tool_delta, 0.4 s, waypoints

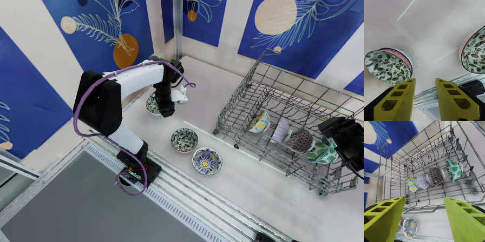R 426 415 235, 22 68 70, 61 46 -65, 70. L -74 589 471, -4 100 7, 36 8 -93, 33. Camera 708, 0 82 58, 100 0 0

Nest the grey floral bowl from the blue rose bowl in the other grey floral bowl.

R500500500500500500501 L495467479525503507503
